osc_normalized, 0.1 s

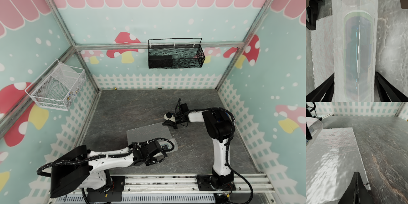R 368 -41 14, -5 90 -43, 100 6 1, 0. L 168 49 29, 40 -28 -87, -91 -24 -34, 84. Camera -58 45 796, 63 0 -77, -1 -100 0

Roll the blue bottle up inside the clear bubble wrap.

[0.000, -0.004, 0.000, 0.000, 0.000, 0.000, 1.00, 0.000, 0.000, 0.000, 0.007, -0.038, 0.001, -0.44]
